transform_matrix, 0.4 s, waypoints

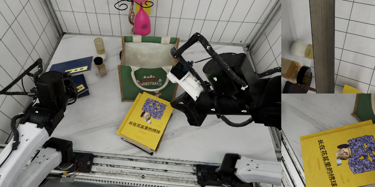R 118 -69 310, 30 64 -71, 84 -52 -12, 0. L 278 325 192, 92 22 -34, 29 20 93, 9. Camera -137 5 742, 54 5 -84, 9 -100 1
right matrix: 0.446 0.844 0.298 0.118 0.559 -0.523 0.643 -0.069 0.698 -0.120 -0.706 0.310; gripper: 0.000
left matrix: -0.270 0.294 0.917 0.278 0.955 0.205 0.215 0.325 -0.124 0.933 -0.336 0.192; gripper: 0.009

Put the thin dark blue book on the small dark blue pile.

right matrix: 0.353 0.883 0.309 0.120 0.666 -0.469 0.581 -0.073 0.658 0.001 -0.753 0.308
left matrix: -0.475 0.430 0.768 0.270 0.880 0.224 0.419 0.362 0.008 0.875 -0.485 0.130; gripper: 0.000
